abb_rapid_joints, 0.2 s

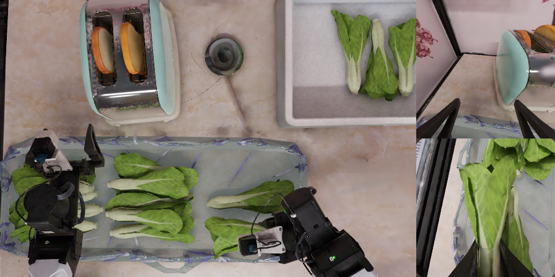R joints 32 83 51 -44 -28 -63, 197 -90 86, -7 50 -86, 99 14 0, 30. L joints 2 82 32 28 -3 -3, 410 328 145, 93 9 -36, 10 -99 2, 94. Camera 366 10 953, 4 3 -100, 0 -100 -3
T_ROB_R: MoveAbsJ [31.6,83.4,50.9,-44.5,-27.8,-63.1], vmax, fine, tool0;
T_ROB_R: g_MoveTo 29.8;
T_ROB_L: MoveAbsJ [1.7,81.9,31.8,28.3,-2.6,-3.0], vmax, fine, tool0;
T_ROB_L: g_MoveTo 94.0;

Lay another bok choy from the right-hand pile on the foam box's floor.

T_ROB_R: MoveAbsJ [32.3,83.4,52.4,-46.8,-26.6,-62.1], vmax, fine, tool0;
T_ROB_R: g_MoveTo 25.1;
